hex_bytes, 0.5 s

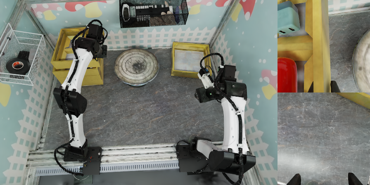R 312 740 370, -12 91 40, 95 0 30, 57. L -225 735 625, -9 84 54, 99 12 -2, 14. Camera 979, 0 89 45, 100 0 0

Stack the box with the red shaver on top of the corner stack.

80080080080080080063F7F38018658037F57F0DCF
